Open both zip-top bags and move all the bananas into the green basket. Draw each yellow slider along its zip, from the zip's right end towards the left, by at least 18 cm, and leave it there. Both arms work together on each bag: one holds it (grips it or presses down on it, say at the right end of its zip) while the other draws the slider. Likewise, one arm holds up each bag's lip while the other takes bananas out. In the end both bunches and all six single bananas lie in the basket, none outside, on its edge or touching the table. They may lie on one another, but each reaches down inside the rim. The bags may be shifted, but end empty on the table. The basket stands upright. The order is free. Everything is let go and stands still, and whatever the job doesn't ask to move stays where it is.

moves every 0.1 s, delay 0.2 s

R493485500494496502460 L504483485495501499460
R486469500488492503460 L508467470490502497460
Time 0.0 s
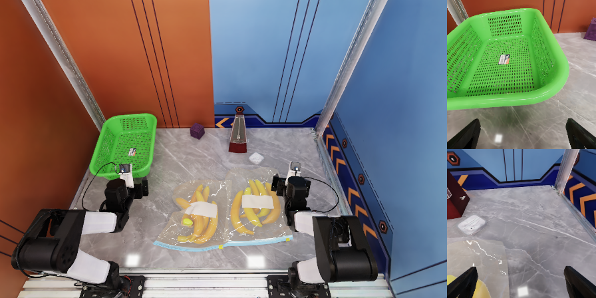C549 R565695380518541589598496482084 L405696380488541590599510509083

R477455500484488505460 L512452457486503496464
R471454498482486506460 L517453451481504495484
R467482488477486505460 L520480450474504495492
R465505481474487504475 L522505448469504495500
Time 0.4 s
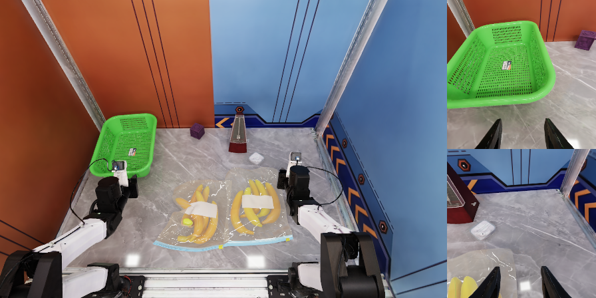C549 R560677384508547588600499492016 L408673371492541591600507506038

R466512478475489503493 L522516448468503496500
R477507484483493503500 L514515460476501497500
R477503488486494503500 L515506463480500497500
R474503488486494504500 L517501463482499497500
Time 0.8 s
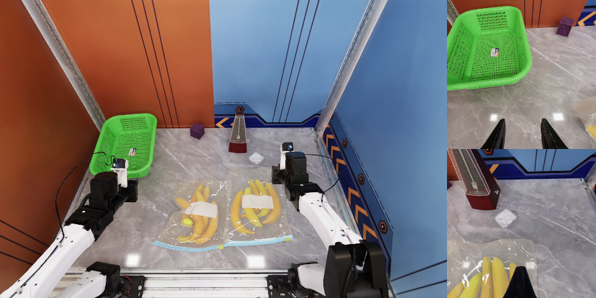C549 R550678379497564577600500504000 L417675360500563578600503498038

R465500489486492504500 L524494461483500497500
R474497492490494504500 L514493471488498498500
R474499491489495504500 L513497470487497498500
R472500490488495504500 L516500468486497498500
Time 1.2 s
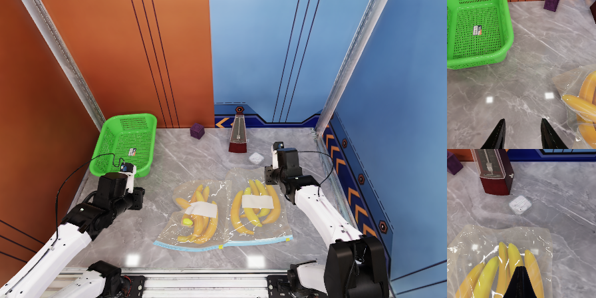C549 R542678377490572569599503511000 L426673351506572569600499492038

R464500490487493504500 L524498464484498497500
R473498492490495504500 L515497474488497498500
R474499491490495504500 L512498473488496499500
R472499490488495504500 L515499470487496499500
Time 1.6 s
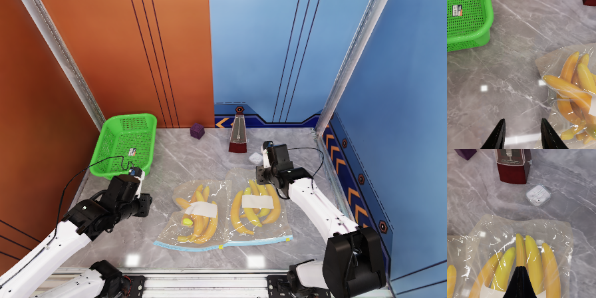C549 R533679374483578560598508518000 L434673343511580558599494489038

R464498489487493504500 L523497466485498498500
R472498491490494503500 L514497475489497499500
R474499489489495503500 L513497475488496498500
R472500488488495503500 L517498471487497498500
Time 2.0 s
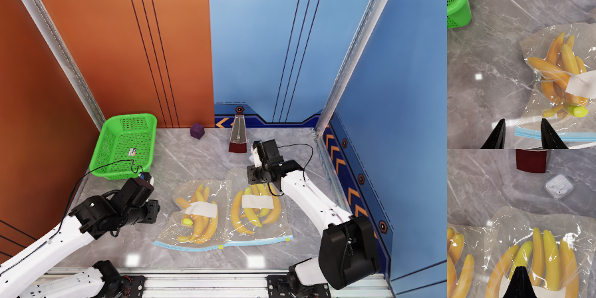C549 R523680372477584549596513524000 L442674334513587547599491489038

R464498488487493504500 L526497466484500497500
R473498490490494504500 L518497474488499498500
R474499489489495504500 L518499475487498498500
R472499488488494503500 L522500474487498498500
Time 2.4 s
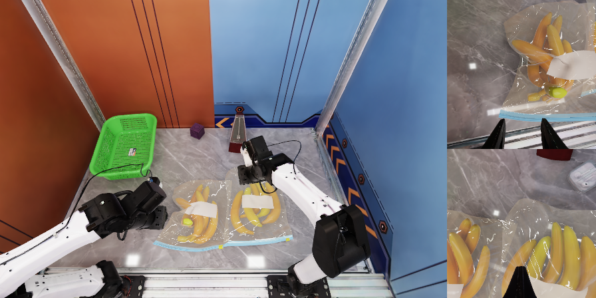C549 R514680369472588539594518529000 L451674327517592536598486488038

R464499488486493504500 L531500471485499497500
R472499488489494503500 L522500478488499498500
R474500487488494503500 L522501481488498498500
R473499486487494503500 L527502482488499498500
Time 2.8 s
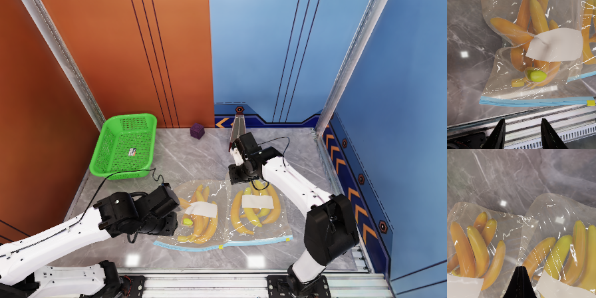C549 R505680367467590529592523533000 L460675321520595525598483488038

R464498486486492504500 L536504480487500498500
R473499487488494503500 L527502485490500498500
R474500485487494503500 L528503489491499497500
R473500484486494503500 L532503491491499497500
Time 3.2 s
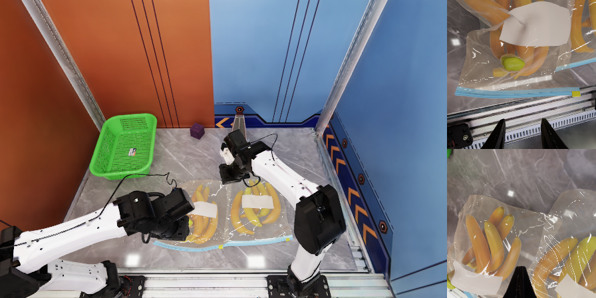C549 R496681365463591517588529537000 L469678316521597514597480489038

R467499485486493503500 L538505491490500497500
R472499485488494502500 L531505493492501497500
R478500485488495502500 L526503493493500497500
R483499486489496502500 L522500494494500498500
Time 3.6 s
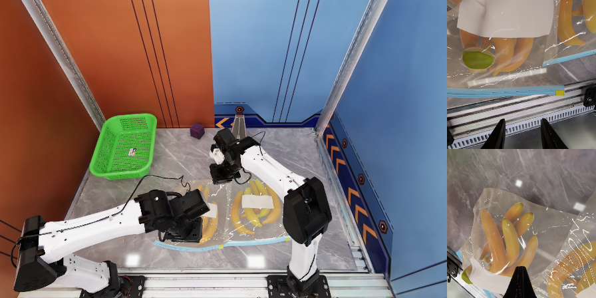C549 R487681362460591504585536540000 L480681315524597505597477490038

R483498488490496502500 L523500494494500498500
R484499488491496501500 L519502495495500499500
R486499488492496501500 L514502495496500499500
R489499489492497500500 L512500495496500500500
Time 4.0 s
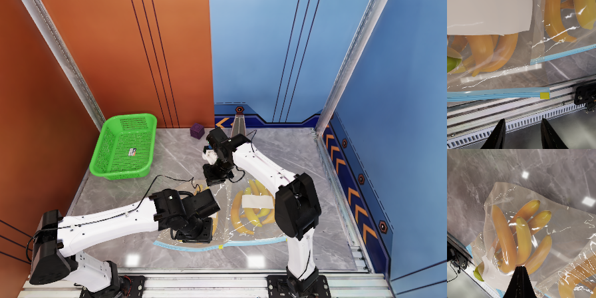C549 R482681361458591498583539540000 L486682314526597501596474491038

R491499491493497500500 L511498496497500500500
R491499492493498500500 L511498496497500500500
R492500491494498500500 L509500496497500500500
R492500490494498500500 L508500496497500500500
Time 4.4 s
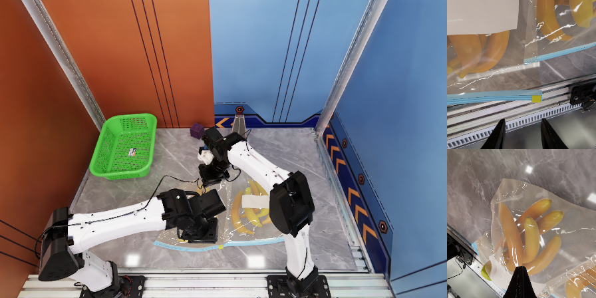C549 R479681360458590493582541541000 L490683314527596499596473491038

R494500491494498500500 L506499496
R495499493495498500500 L504498496
R497499494496499500500 L502497497
R498499494496499500500 L501497497
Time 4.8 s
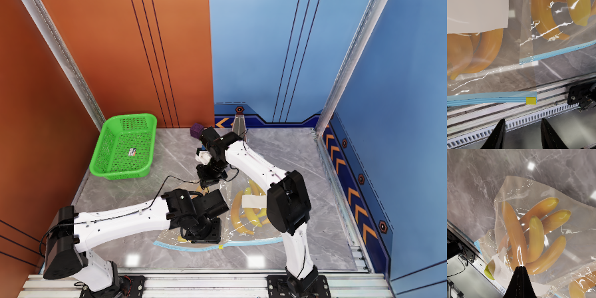C549 R478681359457590490581543541000 L492684313528596498596472491038

R498499494497499500500 L500497497
R498499494497499500500 L500498497
R498500495 L499499497
R499500497 L498500498
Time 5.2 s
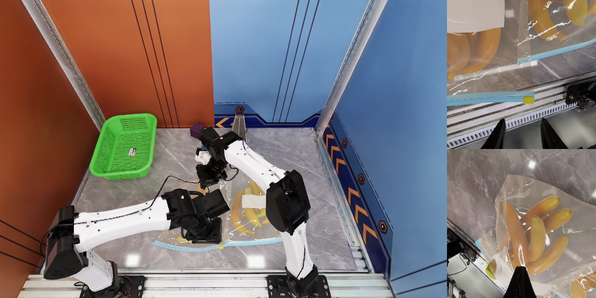C549 R477681358457590489581543540000 L492683313529596498595471492038

L497501498
L498501499
L498500499
hold
